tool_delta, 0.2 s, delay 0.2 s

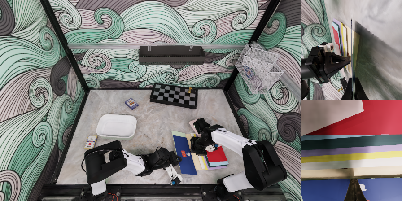R 244 860 338, -25 97 -2, 6 -1 -100, 0. L 156 830 285, 83 49 29, -49 87 -6, 3. Camera 884, 0 76 65, 100 0 0

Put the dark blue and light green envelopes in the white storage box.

R505501444507516487514 L492490489498493500497
